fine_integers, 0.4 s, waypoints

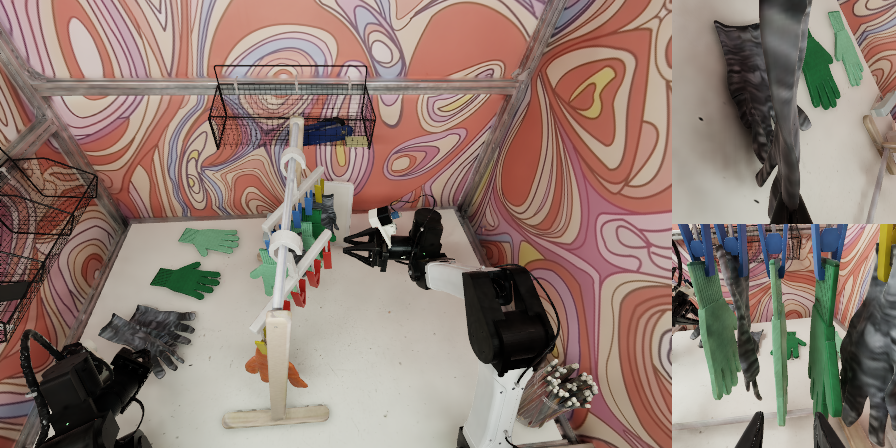R 418 -79 209, 8 100 -3, 99 -8 -8, 31. L 196 350 116, 80 9 -60, 55 -52 65, 4. Camera -62 -29 807, 68 -3 -74, -1 -100 3
41771,-7934,20904,-13225,-11269,-11920,3118,19603,34973,11626,21745,12802,11582,389

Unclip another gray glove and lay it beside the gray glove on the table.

45023,-8037,20011,-13128,-11353,-12850,3032,18101,39362,6705,19241,14302,8506,0
